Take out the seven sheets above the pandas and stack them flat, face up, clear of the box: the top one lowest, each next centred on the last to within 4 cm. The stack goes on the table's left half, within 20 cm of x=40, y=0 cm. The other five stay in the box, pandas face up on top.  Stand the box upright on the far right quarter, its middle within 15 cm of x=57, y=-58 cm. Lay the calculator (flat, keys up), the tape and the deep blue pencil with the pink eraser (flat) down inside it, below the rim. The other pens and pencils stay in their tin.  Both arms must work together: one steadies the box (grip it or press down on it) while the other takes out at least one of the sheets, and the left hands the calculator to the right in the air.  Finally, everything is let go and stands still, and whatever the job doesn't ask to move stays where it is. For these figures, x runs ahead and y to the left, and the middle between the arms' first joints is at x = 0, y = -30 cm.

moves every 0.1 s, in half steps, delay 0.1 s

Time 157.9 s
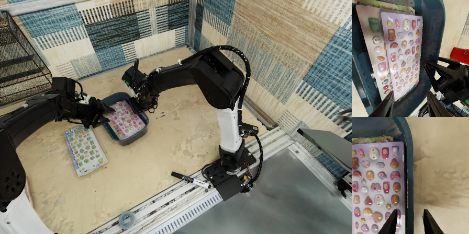C554 R458669375458587525576518563037 L432653363556574537560433544047

R501516503 L506518514500496504505
R504520502 L506514514
R507528499 L503508511
R510532498499498497500 L500502509
R513536498 L498500508
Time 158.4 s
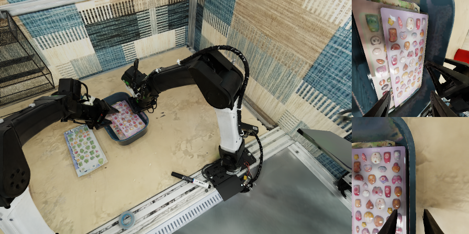C554 R456670376456586527576519563037 L433656364554576536561435545054

R515538497 L497500505
R514534494 L497500505
R513528493 L497500505
R514522494 L498500504
R515522492
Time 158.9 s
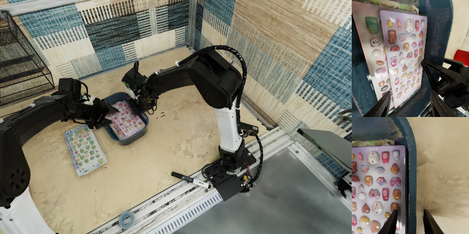C554 R456672376456585527575519564037 L433656364554576537561435545054

R515524492496500495500
R514520494
R512514495
R506508497
R502504496
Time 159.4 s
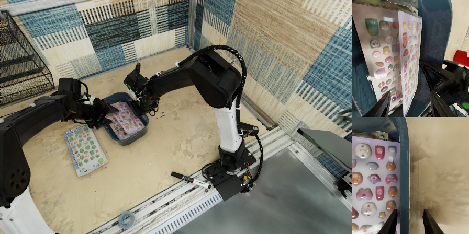C554 R458674375457587526575518563037 L433656365553576538561435545054

hold
hold
L510518507495500506491
L518534514492500511491
L527550518488500514486
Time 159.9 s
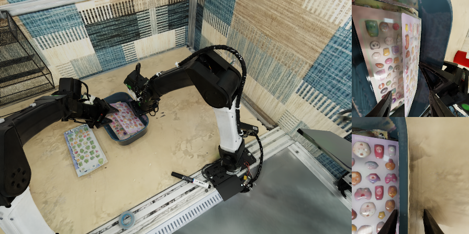C554 R458674375457587526575518563037 L434658367552577537562436545045

L530558511485500515491
R500470500 L514538503487498511495
R500440500 L500518496492498507500
R500434500 L491500491494496503500
R495406504 L493492492
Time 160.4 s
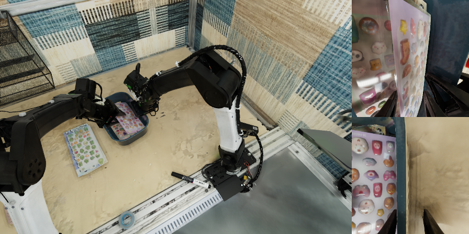C554 R459674374459588524576518563037 L438665369548582533566442548036

R495384506503500506500 L495486493
R495392506505500507500 L495486493
R495384504505500507500 L499474497497500501486
R500388500 L503464499499500502486
R502402501 L503464499499500502493
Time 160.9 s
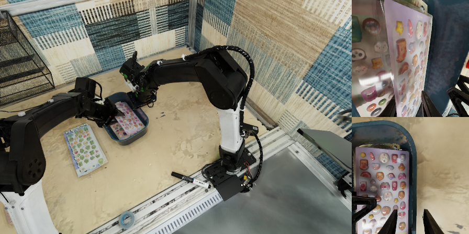C554 R458659375459588524575518563037 L438662369547582533566443549023

R502422501 L504476493497500501477
R508446497 L503486486496500500477
R506460497 L503484486496500500493
R502460501504500505500 L494500477489498503500
R498458504506500505500 L491468475492498503500
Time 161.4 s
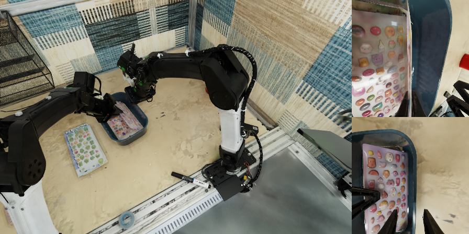C554 R458655375460589523576518563037 L439659371548581535566441547004

R497456505505500507500 L483438471492498503500
R495458504505500507500 L478414468494498503496
R495468504505500507500 L472394463
R496484503 L467384460
L460384456
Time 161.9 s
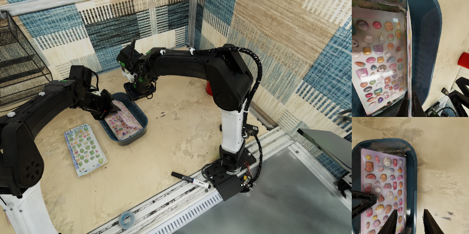C554 R458649375457587525575519564037 L437649368547583532566444550004

R499506502 L448406444505504496496
R499506502 L440430428506506489496
R499506502 L438446420507506486496
R500506500 L442466416511510479496
R500506500 L449476420516512474496
